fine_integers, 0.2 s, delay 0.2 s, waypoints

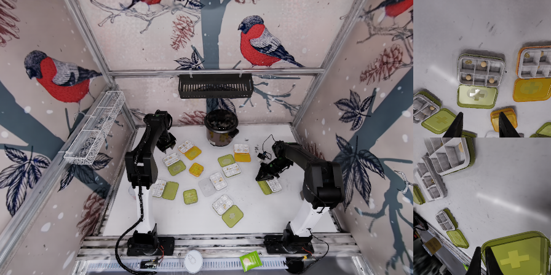R 282 -214 74, -16 57 -81, 5 -81 -58, 4. L 446 269 121, 4 -1 -100, 65 -76 3, 36. Camera -118 50 887, 65 0 -76, -1 -100 -1
28248,-21405,7407,-25141,-1254,1818,385,44572,26910,12053,29261,10757,497,3643

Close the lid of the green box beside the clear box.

28039,-22202,8407,-22063,-1152,2837,128,44579,26894,12084,29306,10845,375,3565
